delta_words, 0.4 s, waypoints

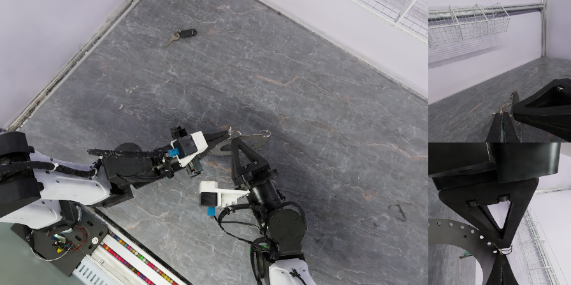R 47 609 167, -41 -7 91, 15 -99 0, 2. L 16 603 183, 91 -4 40, 40 18 -90, 2. Camera 769, 0 96 27, 100 0 0

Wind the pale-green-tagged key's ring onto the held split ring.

R left 1 up 12 tipaway 2 ccw 1 close 2 L left 5 up 11 near 1 tipaway 1 tipright 4 close 2
